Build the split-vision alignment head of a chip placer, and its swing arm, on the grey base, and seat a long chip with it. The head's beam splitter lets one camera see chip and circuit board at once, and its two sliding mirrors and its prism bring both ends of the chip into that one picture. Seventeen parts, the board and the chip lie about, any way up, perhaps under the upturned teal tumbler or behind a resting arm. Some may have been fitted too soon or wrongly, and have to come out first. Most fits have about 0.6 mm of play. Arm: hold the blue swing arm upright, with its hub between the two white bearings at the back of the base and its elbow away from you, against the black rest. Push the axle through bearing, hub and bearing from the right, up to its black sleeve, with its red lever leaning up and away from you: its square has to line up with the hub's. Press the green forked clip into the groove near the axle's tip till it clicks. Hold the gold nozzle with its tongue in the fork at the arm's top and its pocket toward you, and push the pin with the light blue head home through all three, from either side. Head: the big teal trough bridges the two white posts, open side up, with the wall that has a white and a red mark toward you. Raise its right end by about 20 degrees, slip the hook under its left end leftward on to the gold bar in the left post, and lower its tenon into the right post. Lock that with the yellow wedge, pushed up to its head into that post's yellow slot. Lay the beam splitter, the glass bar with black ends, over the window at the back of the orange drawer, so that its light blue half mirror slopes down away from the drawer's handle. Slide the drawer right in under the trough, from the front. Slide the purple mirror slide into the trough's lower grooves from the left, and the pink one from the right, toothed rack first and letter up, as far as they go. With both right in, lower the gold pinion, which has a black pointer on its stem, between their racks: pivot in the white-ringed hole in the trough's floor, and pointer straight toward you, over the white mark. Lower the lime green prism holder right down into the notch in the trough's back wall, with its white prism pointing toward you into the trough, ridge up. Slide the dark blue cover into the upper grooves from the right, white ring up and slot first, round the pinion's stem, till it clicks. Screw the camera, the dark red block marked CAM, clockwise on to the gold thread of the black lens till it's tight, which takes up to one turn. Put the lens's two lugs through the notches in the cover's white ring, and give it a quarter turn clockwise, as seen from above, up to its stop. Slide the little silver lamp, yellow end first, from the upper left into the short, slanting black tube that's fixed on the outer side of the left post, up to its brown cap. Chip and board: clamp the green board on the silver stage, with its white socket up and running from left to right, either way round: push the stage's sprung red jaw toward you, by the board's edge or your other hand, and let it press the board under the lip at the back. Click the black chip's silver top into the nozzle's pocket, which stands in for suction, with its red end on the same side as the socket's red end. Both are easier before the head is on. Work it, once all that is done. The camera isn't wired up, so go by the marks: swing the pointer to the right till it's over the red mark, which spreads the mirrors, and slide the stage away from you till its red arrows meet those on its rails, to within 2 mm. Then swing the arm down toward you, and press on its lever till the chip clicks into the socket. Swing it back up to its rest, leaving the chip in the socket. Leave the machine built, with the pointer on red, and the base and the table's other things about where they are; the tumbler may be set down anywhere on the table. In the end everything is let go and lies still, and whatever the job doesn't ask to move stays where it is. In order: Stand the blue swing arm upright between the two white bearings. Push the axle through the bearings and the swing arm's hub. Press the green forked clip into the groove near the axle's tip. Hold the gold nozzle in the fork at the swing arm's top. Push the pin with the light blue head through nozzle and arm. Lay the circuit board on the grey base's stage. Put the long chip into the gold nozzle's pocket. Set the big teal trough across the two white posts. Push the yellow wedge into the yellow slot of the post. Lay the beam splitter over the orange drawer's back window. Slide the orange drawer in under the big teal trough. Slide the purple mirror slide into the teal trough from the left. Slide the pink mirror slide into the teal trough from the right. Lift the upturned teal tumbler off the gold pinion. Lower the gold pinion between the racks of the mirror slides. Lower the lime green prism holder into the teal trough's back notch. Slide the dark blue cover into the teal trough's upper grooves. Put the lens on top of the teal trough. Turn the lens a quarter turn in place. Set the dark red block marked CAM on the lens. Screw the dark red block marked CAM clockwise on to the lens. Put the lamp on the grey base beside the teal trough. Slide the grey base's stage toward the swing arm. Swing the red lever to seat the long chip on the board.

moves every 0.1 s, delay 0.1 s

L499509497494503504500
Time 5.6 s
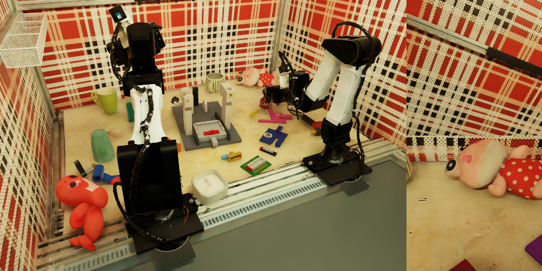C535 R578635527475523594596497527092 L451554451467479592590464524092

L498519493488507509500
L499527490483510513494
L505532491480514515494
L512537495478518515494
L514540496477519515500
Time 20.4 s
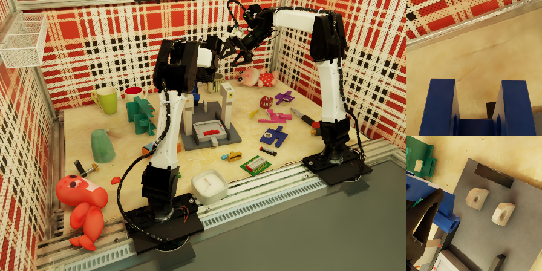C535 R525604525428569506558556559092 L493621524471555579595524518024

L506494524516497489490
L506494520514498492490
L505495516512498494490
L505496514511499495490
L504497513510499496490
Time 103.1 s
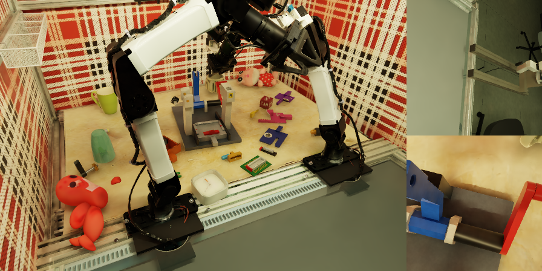C535 R512614518471584546585501552040 L561560397584552483531429437039

R492493440495478492500
R497494458496485495500
R495492459497485497500
R493491458498485499500
R489491450498482499500
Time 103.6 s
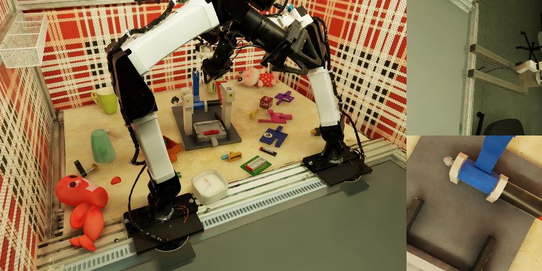C535 R508613501471589536573496568040 L561560397584552483531429437039

R492492458498485499500
R493497457497485498500
R494500457497485497500
R492500451497483497500
R494499459497485497500
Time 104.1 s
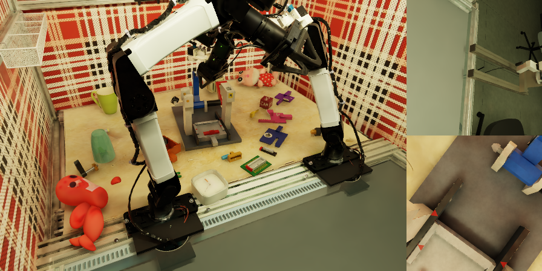C535 R502612486467590530560496580040 L561560397584552483531429437039

R494500457497485497505
R493500458497485497505
R490500452498483497500
R492500460498485497500
R491504459497485496500
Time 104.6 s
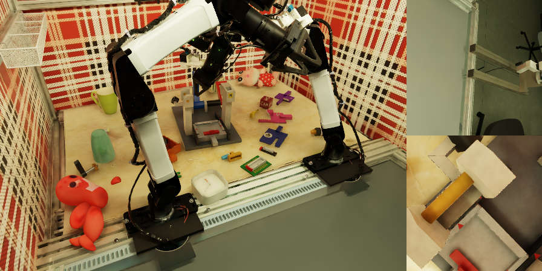C535 R497611471464590523545495589045 L561560397584552483531429437039

R491508459497485495500
R488511453497483494500
R492512460497485494500
R492512458497485493500
R493511458497485493500
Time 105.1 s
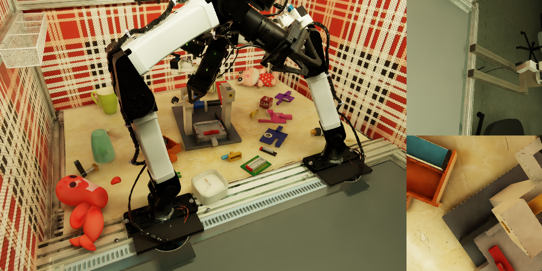C535 R492611458463591517531495595045 L561560397584552483531429437039

R490510453497483493500
R495512461497485494500
R496516460497485493500
R496519459497485492500
R492521453497483492500
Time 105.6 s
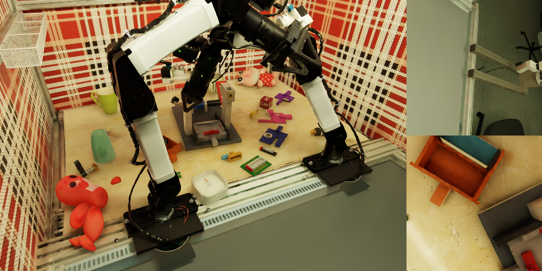C535 R488612446463592512518495598045 L561560397584552483531429437039

R495520461497485493500
R498526462497484493500
R499530466497484493500
R495537462497482493500
R496535469498485493500
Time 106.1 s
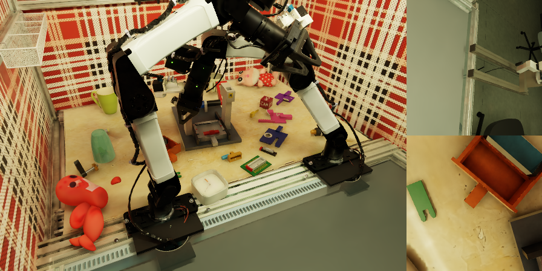C535 R484617434465594505502495600045 L561560397584552483531429437039

R497542469498484493500
R498545473497484494500
R497548475497483495500
R497540477497485496500
R496536477497485497500
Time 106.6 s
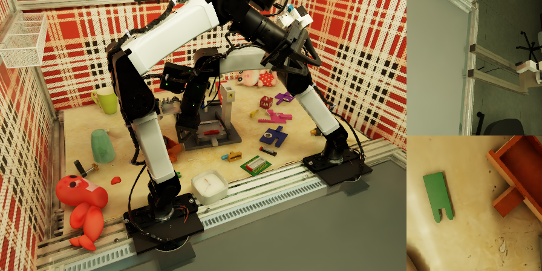C535 R483630428470595500488496599045 L561560397584552483531429437039

R497532478497486497500
R499532480497487496500
R501532481497488495500
R503530482497490495500
R504527483497491495500
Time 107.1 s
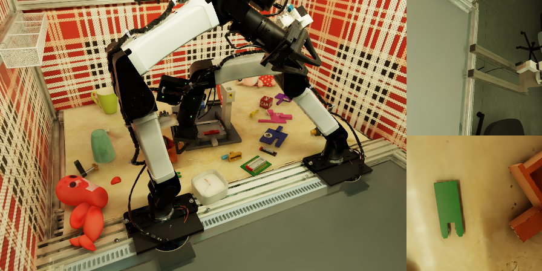C535 R480637425471596497477497597045 L561560397584552483531429437039

R504524483497491496500
R504524484497491496500
R505524484497492495500
R505525484497492495500
R506523485497493495500
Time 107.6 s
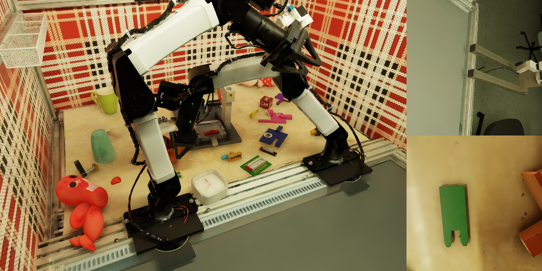C535 R479641423471596495473497596045 L561560397584552483531429437039

R506518486497494495500
R507516487497495495500
R507515487497495496500
R507514488497495496500
R507514488497495496500
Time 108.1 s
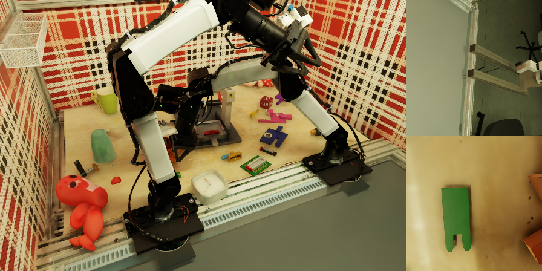C535 R479643423472596494471498596045 L561560397584552483531429437039

R507512489498496496500
R505510493499497497500
R504506497
R502503500
hold
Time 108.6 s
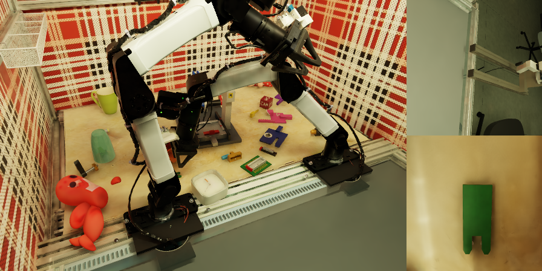C535 R481646419476597491467501594045 L561560397584552483531429437039

R500499502
hold
hold
hold
R499499501
R499499501
R499499501
R499498501
R499499501
hold
R500500500
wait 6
R499506501
R498512502500502501500
R496518501
R494520500
R490518498
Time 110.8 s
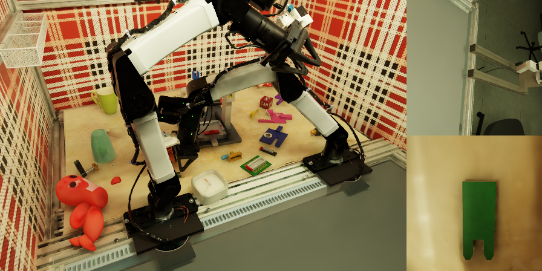C535 R481650419476597491467501594045 L561560397584552483531429437039

R490519498
R493520498
R496517499
R497513498
R497512498
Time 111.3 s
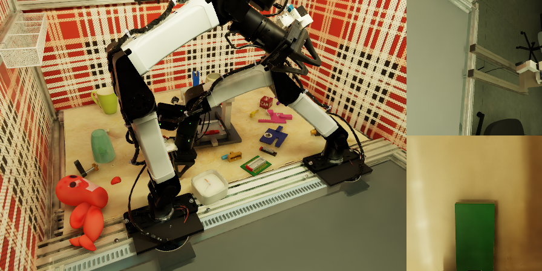C535 R479656419475596491467501595045 L561560397584552483531429437039

R497512498
R498514498
R498514498
R499512498
R499509498
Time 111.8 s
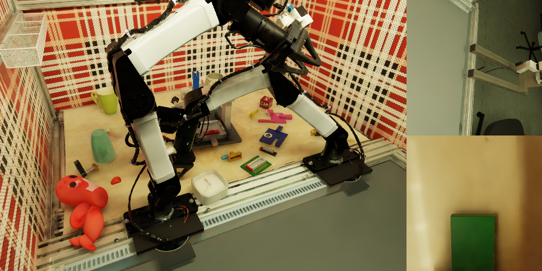C535 R478659419474596491468500595045 L561560397584552483531429437039

R500506498
R500505498
R501505498
R501505498
R501505498
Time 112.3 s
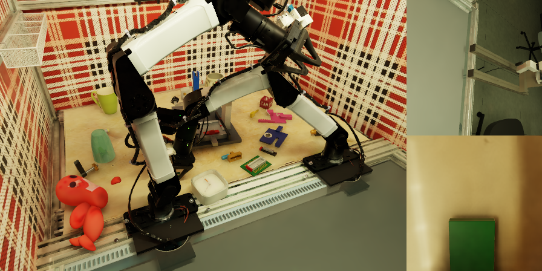C535 R477659419474596491468501595045 L561560397584552483531429437039

R501504498
R501502499
hold
hold
hold
R500499500500500500460
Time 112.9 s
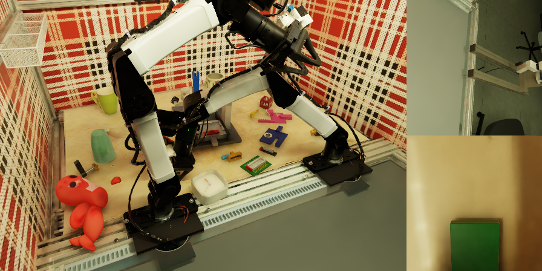C535 R478661419475596491468501595045 L561560397584552483531429437039

R500499500500500500460
R500499500500500500475
R500499500500500500478
R500499500500500499478
R500499500500500500478
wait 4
R502487504
R505476507500500501490
R514467514499499507490
